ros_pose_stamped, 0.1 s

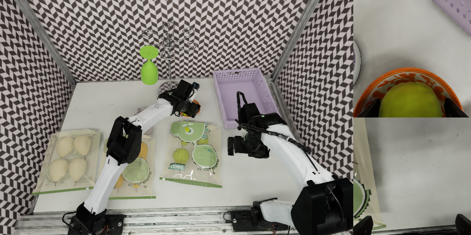R 221 -265 122, 5 0 -100, -13 -99 0, 94. L 508 -80 53, 48 -37 -79, -60 -80 1, 75. Camera -88 -14 861, 55 0 -83, -2 -100 -2
right_pose: {position: {x: 0.2214, y: -0.2648, z: 0.1219}, orientation: {x: -0.998, y: 0.063, z: -0.025, w: 0.001}}
right_gripper: {position: 0.0942}
left_pose: {position: {x: 0.5077, y: -0.0802, z: 0.0531}, orientation: {x: 0.898, y: -0.299, z: 0.304, w: 0.107}}
left_gripper: {position: 0.0748}

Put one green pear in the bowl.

right_pose: {position: {x: 0.2211, y: -0.2649, z: 0.1219}, orientation: {x: -0.998, y: 0.063, z: -0.024, w: 0.001}}
left_pose: {position: {x: 0.4989, y: -0.0726, z: 0.0833}, orientation: {x: 0.899, y: -0.300, z: 0.303, w: 0.106}}
left_gripper: {position: 0.0751}
